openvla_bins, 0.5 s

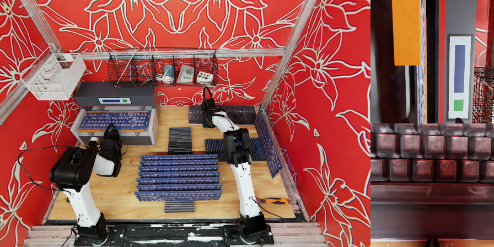R 156 5 1115, 7 20 98, 100 -4 -6, 0. L -381 23 937, -32 -74 59, -1 -63 -78, 36. Camera 873, -2 -64 -76

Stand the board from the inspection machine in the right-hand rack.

129 146 123 119 129 126 0 128 127 128 128 128 128 102
